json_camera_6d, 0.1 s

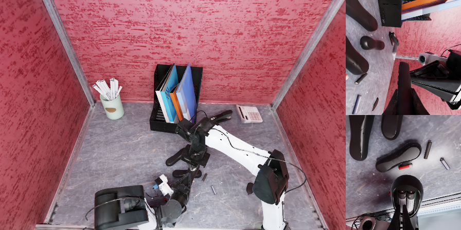R 81 220 816, -11 74 67, 89 37 -27, 3. L 64 260 801, 44 -64 63, -2 -71 -70, 20. Camera 910, 1 -65 -76
{"right": {"position": [0.081, 0.220, 0.816], "rotation": [0.447, -0.566, 0.693, 0.888, 0.373, -0.269], "gripper": 0.003}, "left": {"position": [0.064, 0.260, 0.801], "rotation": [-0.895, -0.296, 0.333, -0.025, -0.712, -0.702], "gripper": 0.020}}

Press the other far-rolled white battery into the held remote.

{"right": {"position": [0.162, 0.219, 0.796], "rotation": [0.458, -0.608, 0.648, 0.887, 0.362, -0.287], "gripper": 0.043}, "left": {"position": [0.067, 0.277, 0.816], "rotation": [-0.884, -0.362, 0.297, 0.071, -0.730, -0.679], "gripper": 0.000}}
